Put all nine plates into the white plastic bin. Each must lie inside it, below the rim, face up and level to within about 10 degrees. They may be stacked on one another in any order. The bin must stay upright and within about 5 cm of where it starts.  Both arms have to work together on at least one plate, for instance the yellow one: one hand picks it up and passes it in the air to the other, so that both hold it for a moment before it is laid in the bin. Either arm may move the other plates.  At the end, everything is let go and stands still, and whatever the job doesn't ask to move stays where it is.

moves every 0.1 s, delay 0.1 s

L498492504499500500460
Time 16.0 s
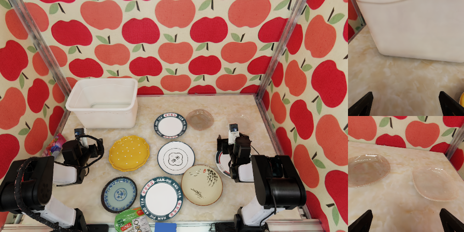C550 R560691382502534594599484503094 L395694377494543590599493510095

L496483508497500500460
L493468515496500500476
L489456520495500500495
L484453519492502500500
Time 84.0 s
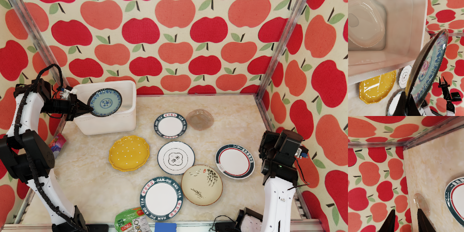C550 R587656358522546586492589455032 L406652390574556536554418518005

L494503544500495502496
L493510544500495503496
L493516543499494503496
L492521540499494504496
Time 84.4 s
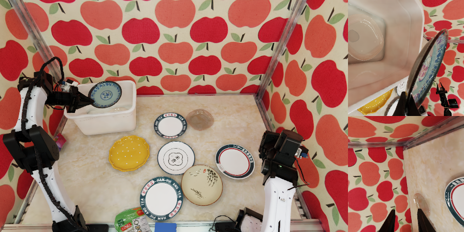C550 R587656358522546586492589455032 L404652401573556539553417519005

L492523537499495504496
L493521530500496505496
L494518526501496505496
L496522519501498507496
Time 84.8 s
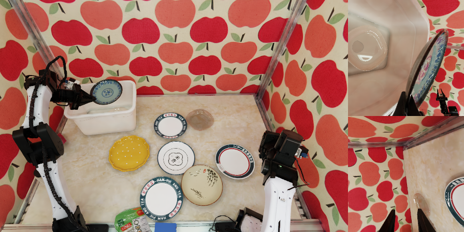C550 R587656358522546586492589455032 L402657409572557540552418523005

L496526517501500510496
L496539517500502513496
L495550516499504516496
L496556514497504517496
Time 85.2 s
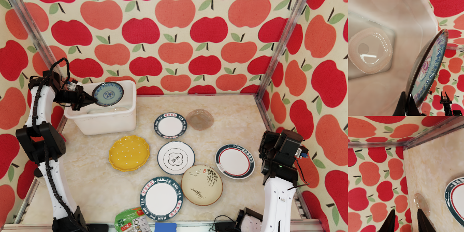C550 R587656358522546586492589455032 L402663411570561538556421525005

L495557513497504517496
L495548512498502515496
L495547512498501514496
L495546511498500513496
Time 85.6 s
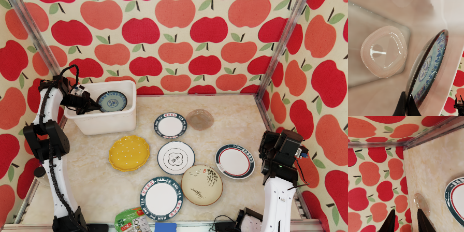C550 R587656358522546586492589455032 L403675412564570532565429527005

L495544512498500512496
L496542511498499511496
L496538511498499510496
L496533510499499509496
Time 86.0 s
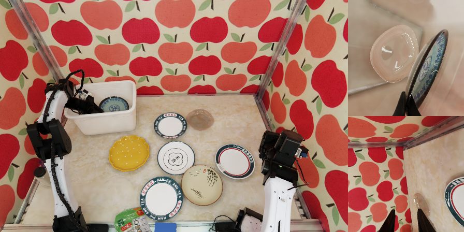C550 R587656358522546586492589455032 L403684413560575528569434529005

L496529510499498508496
L495525509499498507496
L496525509499498506496
L497525509499498506496
